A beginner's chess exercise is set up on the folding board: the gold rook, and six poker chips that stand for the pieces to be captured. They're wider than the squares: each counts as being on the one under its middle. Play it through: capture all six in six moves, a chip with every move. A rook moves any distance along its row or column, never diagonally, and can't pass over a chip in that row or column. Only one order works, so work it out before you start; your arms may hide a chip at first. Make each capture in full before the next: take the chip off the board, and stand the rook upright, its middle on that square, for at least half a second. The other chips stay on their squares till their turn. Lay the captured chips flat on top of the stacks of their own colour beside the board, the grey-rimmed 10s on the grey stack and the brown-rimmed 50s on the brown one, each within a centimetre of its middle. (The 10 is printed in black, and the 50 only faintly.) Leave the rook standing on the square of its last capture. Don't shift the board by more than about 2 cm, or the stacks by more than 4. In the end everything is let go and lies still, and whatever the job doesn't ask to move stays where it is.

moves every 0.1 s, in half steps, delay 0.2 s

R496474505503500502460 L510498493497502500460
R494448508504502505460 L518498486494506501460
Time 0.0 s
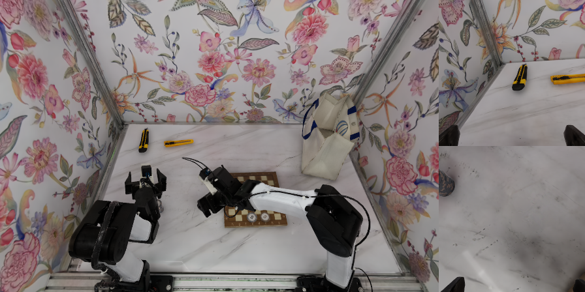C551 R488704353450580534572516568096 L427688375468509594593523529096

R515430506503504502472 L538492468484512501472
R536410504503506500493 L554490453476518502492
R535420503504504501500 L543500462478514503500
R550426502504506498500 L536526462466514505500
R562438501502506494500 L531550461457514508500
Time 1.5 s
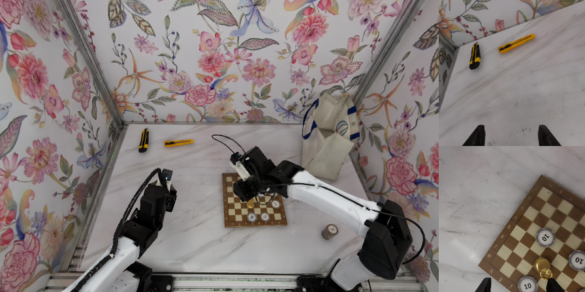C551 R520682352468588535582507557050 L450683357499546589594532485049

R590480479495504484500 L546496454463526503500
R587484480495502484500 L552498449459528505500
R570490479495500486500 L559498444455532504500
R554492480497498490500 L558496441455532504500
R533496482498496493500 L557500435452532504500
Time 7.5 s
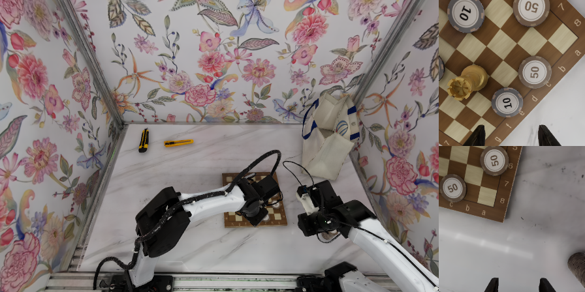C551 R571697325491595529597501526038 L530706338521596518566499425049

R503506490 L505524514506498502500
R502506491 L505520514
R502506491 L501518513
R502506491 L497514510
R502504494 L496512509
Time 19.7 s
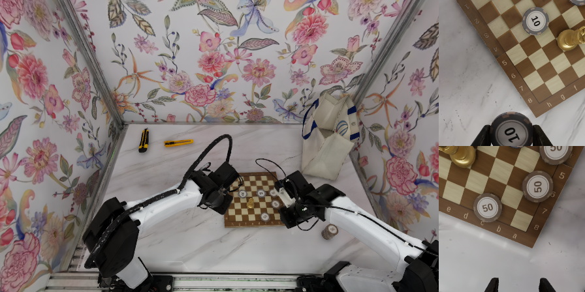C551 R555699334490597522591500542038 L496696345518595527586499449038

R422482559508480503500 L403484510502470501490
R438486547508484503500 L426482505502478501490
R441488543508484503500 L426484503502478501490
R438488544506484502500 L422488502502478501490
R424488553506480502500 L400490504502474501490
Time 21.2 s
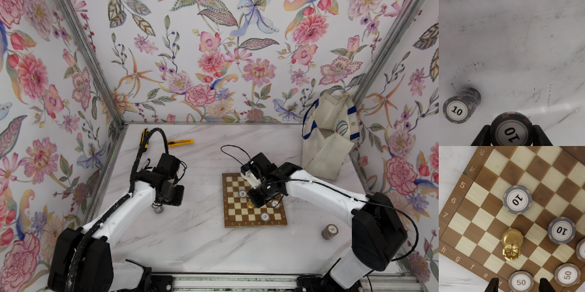C551 R532699351485596524582499557038 L455696351505595531599500486038

R484504508 L463492493500498500490
R485502507 L466492492
R485504507 L470494493
R486504505 L474494491502498501490
R488502506 L476494492
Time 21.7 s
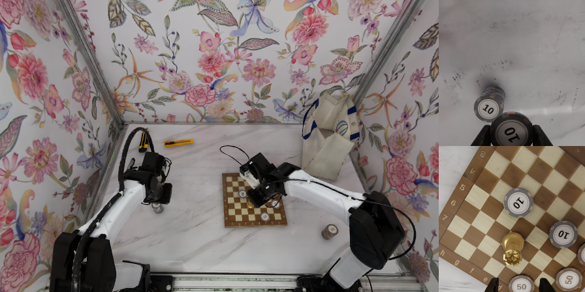C551 R532700351485596524581499558038 L445697352503595530600500491038

R491496506 L485490494
R494494505 L485492497
R496496502 L487494498
L484498498
L488494499
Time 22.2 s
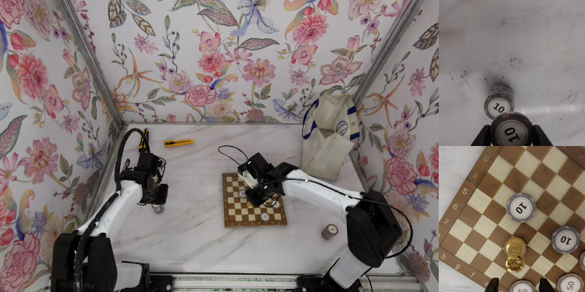C551 R530700352484596524581498559038 L442698351502596529600501491038

L493492500
L497490500
L496490499
L496490499
L497490498
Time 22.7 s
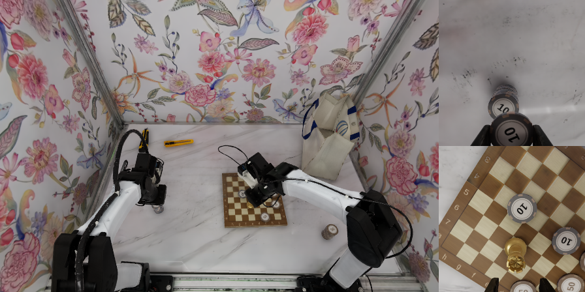C551 R530700352484596524580499559038 L441699352502596529600501491038

L497490498
L498490499
L498496499
hold
hold
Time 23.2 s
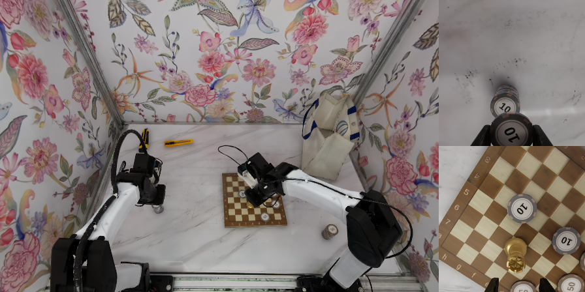C551 R530700352484596524580499559038 L440697352502595531600500491038

hold
R497514500 L496518499
R495524504 L493532500
R495526504 L493532502
R498532503 L494528508
R500532500 L495526514
R500530500498502499500 L496530512
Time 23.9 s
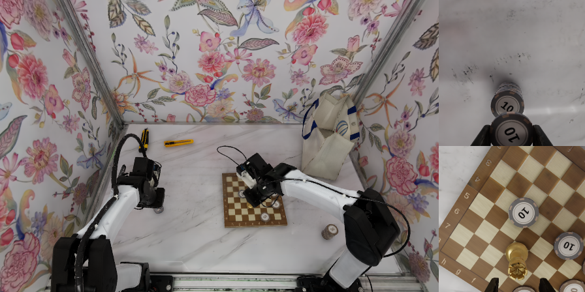C551 R529702353483596524580499560037 L439701350502595530600500492038

R500528500 L497528510
R499526502 L497524510
R500522500 L497518510
R503522500 L498520509
R504524498 L500520507
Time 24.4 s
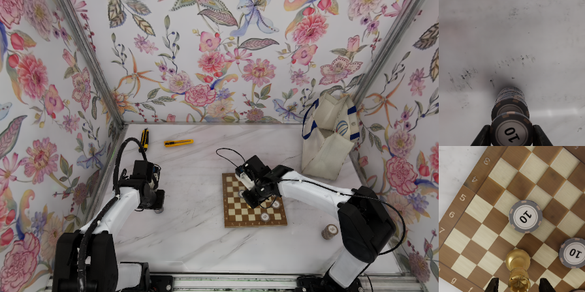C551 R528706354483595525580499560037 L438706351502595531600500492038

R504522498 L500518507
R505520496 L500514507
R505516496 L500510507
R505514496 L501508506
R505512496 L500508503
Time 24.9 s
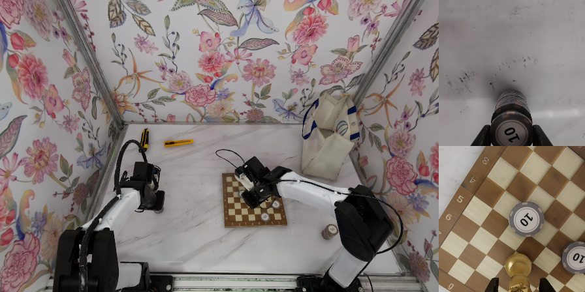C551 R528707354483595525580499560037 L438707351502595531600500492038

R505512496 L500508503
R505512496 L500508503
R504508498 L502504501
R503504500
hold
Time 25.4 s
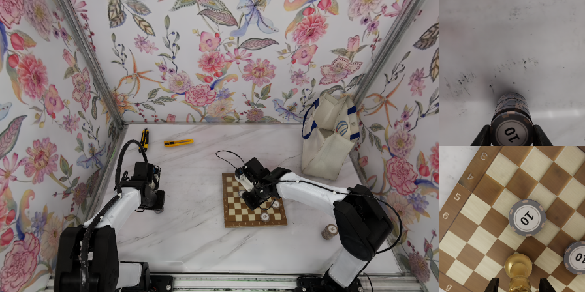C551 R529709353484596524580499560037 L438708352502595531600500492038

hold
R502498501502502501473 L500500500498500499514
R502500501500502500473 L500500500498500499511
R500498500500502500485 L500500500498500499508
R500498500500500500492
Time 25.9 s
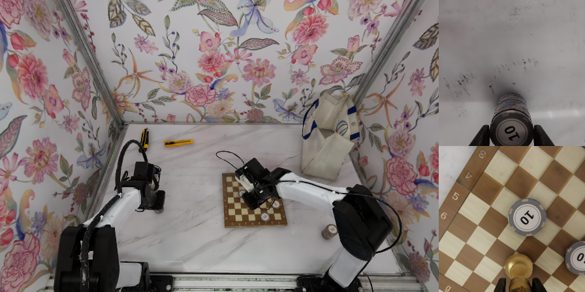C551 R529709353484596524581499559022 L438708352502595531600500491045

R500498500500500500492
R500498500500500500492
R496478505505500504490 L500490500
R492458511508500506490 L500480500
R493440500506498505490 L499462502
R494422488506496505490 L499444504
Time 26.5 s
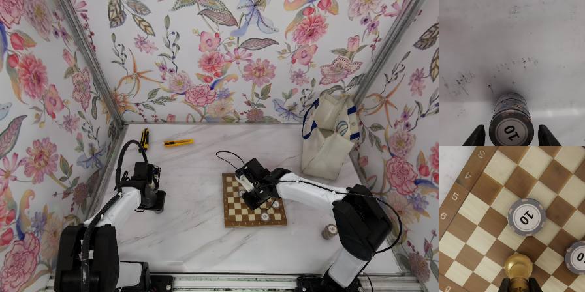C551 R529709353484596524581499559019 L438709351503596529600500492049

R496420462507492508490 L500436503
R500432443505490506490 L501438498
R502456450503492502490 L500456493
R508496452498492499490 L502474491
R510520460497494498490 L502486491
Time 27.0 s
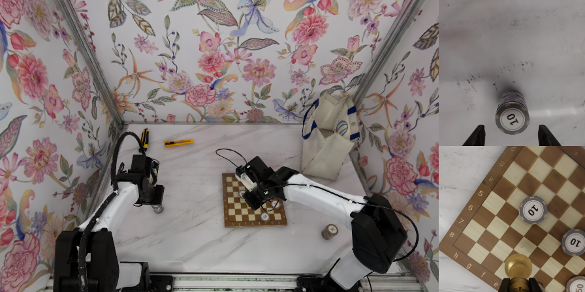C551 R527697348479594527578500562019 L438700353503595530600500492049

R509524464497496498490 L501486496
R500514480 L500486500
R491504496506496505490 L502484501
R492504501506496505490 L500486503
R490502503506496505490 L499488504
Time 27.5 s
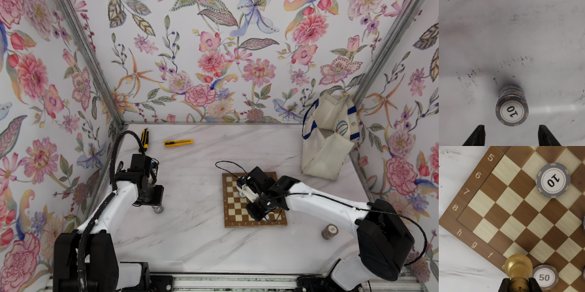C551 R530704341482596522577499564019 L438699351503596528600500492049

R492504504505498504490 L500494503
R493506502
R494510501502498501490
R497514500500498500490
R497512500
